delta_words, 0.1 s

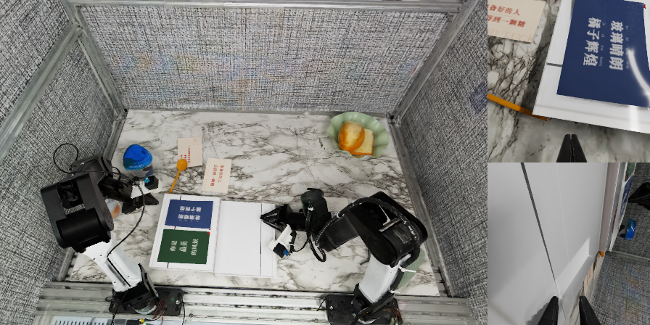R 71 897 383, -86 44 26, -42 -90 12, 18. L -289 860 425, 66 75 7, 11 0 -99, 0. Camera 933, 0 83 56, 100 0 0

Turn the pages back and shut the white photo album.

R right 4 down 8 tipnear 1 cw 1 tipright 1 open 2 L right 1 up 1 near 1 tipaway 0
